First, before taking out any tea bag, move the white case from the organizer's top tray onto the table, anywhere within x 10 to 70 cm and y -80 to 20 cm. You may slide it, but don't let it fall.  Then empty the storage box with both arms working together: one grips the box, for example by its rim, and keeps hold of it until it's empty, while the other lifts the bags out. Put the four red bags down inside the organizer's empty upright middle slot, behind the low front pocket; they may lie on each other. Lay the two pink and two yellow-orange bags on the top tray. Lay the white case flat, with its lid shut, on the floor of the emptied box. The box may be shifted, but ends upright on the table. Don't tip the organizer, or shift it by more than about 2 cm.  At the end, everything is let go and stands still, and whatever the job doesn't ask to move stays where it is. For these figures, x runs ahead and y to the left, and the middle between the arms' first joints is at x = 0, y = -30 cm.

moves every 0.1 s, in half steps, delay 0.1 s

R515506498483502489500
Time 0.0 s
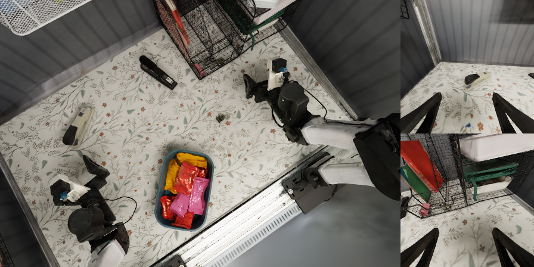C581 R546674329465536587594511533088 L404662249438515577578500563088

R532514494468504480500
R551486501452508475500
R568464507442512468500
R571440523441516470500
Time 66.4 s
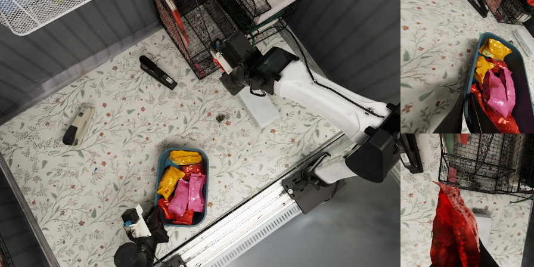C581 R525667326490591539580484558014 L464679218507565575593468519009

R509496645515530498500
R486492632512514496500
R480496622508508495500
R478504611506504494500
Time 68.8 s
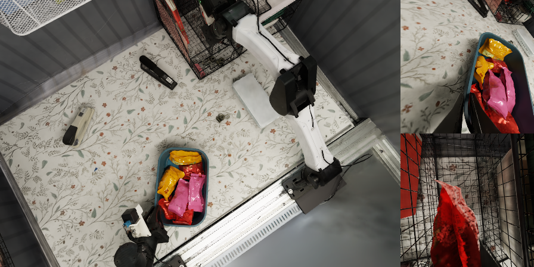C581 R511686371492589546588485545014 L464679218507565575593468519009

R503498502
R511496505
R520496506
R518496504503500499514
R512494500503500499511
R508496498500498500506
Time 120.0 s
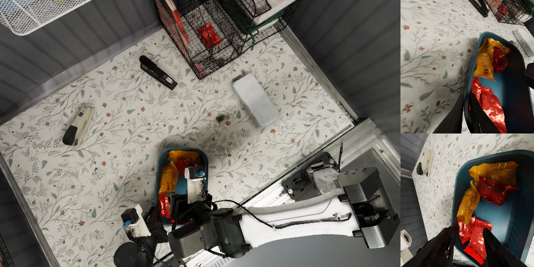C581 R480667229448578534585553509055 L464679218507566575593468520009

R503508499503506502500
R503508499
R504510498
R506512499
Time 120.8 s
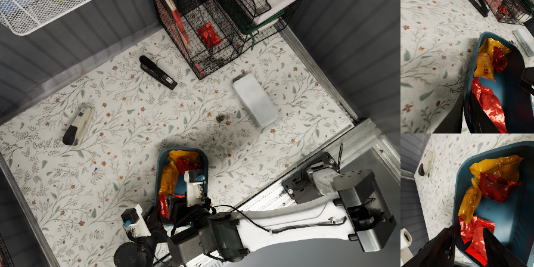C581 R480667229447577537584554508055 L464679218507566575593468520009

R504506500
R504504500
R504504500
R503504502
R504504500
R503504502
hold
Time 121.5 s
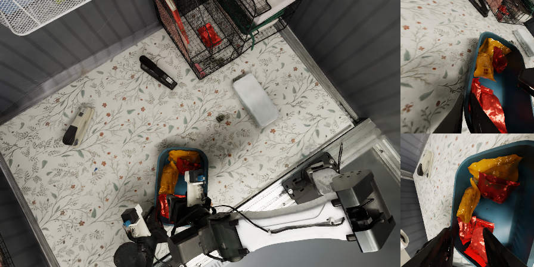C581 R480668229448577537584553508055 L464679218507566575593468520009

hold
hold
hold
R484506511497508517507
R468516520494518532507
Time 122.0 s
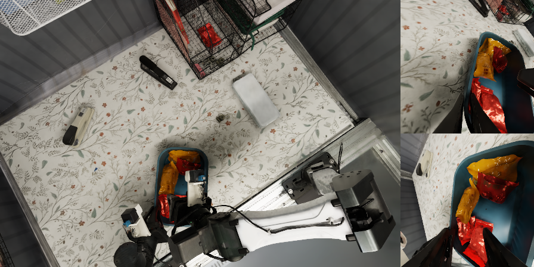C581 R480669229447577537584554508058 L464679218507566575593468520009

R464530532495520535506
R457530535494516532500
R452528536495512523500
R449524532498508515500
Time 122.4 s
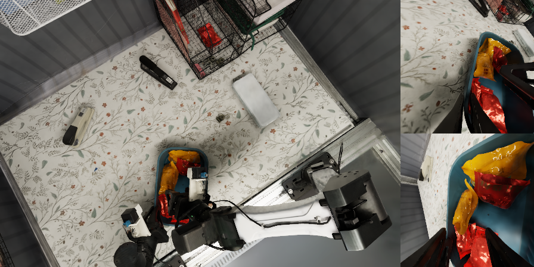C581 R478676233443572540578562501064 L464679218507566575593468520009

R447514524497504512500
R448508519498502511500
R452504517497500512500
R457506513497500512500
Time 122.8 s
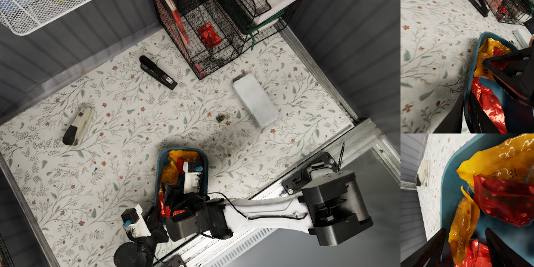C581 R473681237442570542577564499064 L464679218507566575593468520009

R469516511496498510500
R478528510497498508500
R493538512498498503500
R504546512498498499500
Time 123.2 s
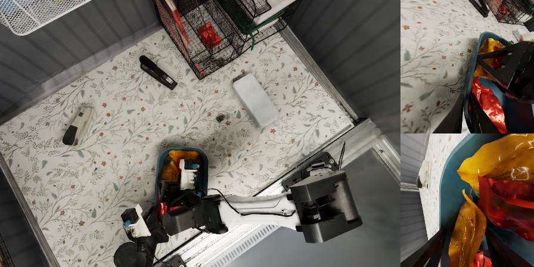C581 R471685239441569542575566499064 L464679218507566575593468520009

R504532509
R500524507
R504526505497498493500
R504526505497498493500
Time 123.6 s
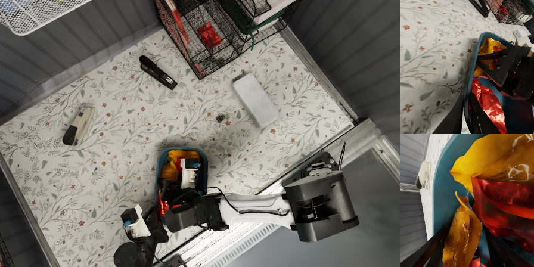C581 R471686239439567543574567499064 L464679218506566575593468520009

R504526505497498493495
R504526505497498493495
R504524505497498493490
R508522503498498492490
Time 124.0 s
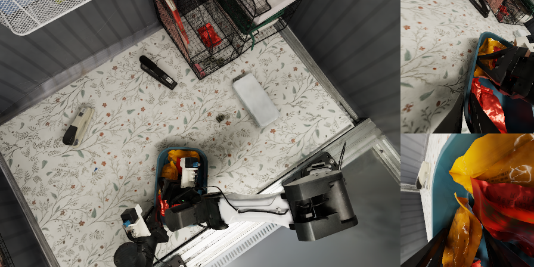C581 R470687240439567542573568499056 L464679218506566575592468520009

R509520501498498492490
R510516499498498492490
R509514496500498493490
R509512496500498493490
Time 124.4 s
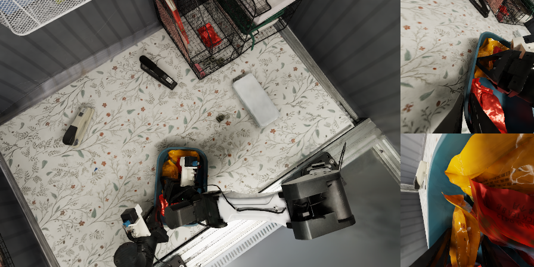C581 R470688240440568542574567498041 L464679218506566575592468520009

R508508498499498494490
R507506497500498496490
R506506499499498497490
R504504498499498497490
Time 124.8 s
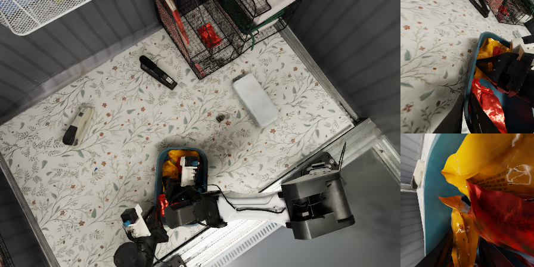C581 R471689240440569542575566498035 L464679218506566575592468520009

R504504498499498497490
R503504499501500498495
R503504499501500498495
R503502499501500498495
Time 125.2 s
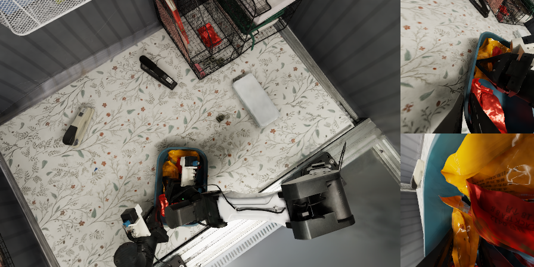C581 R471689240441569542575566499034 L464679218506566575592468520009

R503504499501500498505
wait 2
R506484501500500496500
R511466502501500494500
R515444502501500491500
R518422504501500491500
R505394503 L496500500
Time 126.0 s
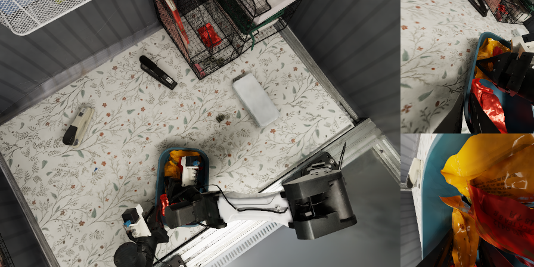C581 R475689240447574541581558500034 L465679218508566575593468518009

R485368502500502512500 L493500500
R464348501499504525500 L493500500
R455340500498504534500 L493500500
R457366501498504534500 L493500500
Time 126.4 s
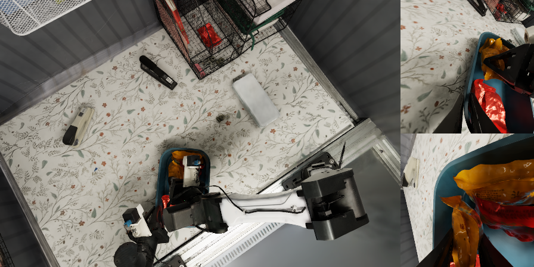C581 R476680240450577540584554500034 L465679218509566575593468518009

R464392501500504531500 L493500500
R467412503499504528500 L493500500
R467416503499504528500 L494500501
R463414503500504531500 L497500501
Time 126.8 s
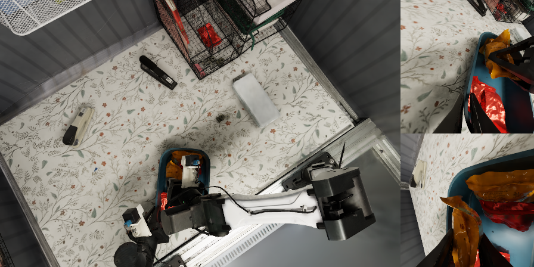C581 R476677240450577540584554500034 L465679218509566575593468518009

R464414501500504531500
R466420502501504529500
R472436504501506524500 L496500500
R482466506503504514500
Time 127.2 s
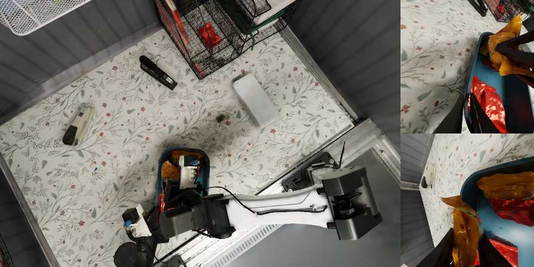C581 R472667240442571540577564499034 L465679218508566575593467518009

R494494506
R501506503
R502508501
R503510499
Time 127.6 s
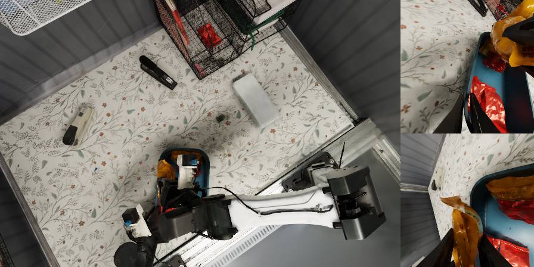C581 R471665240440569542575566499034 L465679218508566575593467518009

R503510499
R503510499
R503510499
R503510499
